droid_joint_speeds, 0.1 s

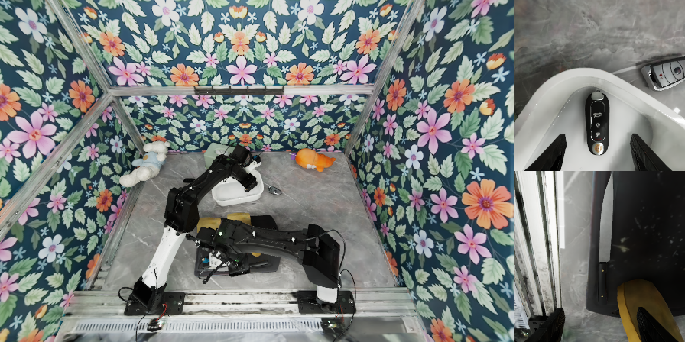R joints 72 105 87 -76 4 -27, 109 -5 108, 2 -11 -99, 99 17 1, 67. L joints -31 146 136 -53 9 14, 499 -26 64, 29 -37 -88, -74 -67 3, 61. Camera -112 -63 889, 63 0 -78, -1 -100 -1

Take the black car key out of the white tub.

[0.00, 0.00, 0.00, 0.00, 0.00, 0.00, 0.27, 0.00, -0.01, -0.17, 0.17, 0.02, 0.02, 0.33]
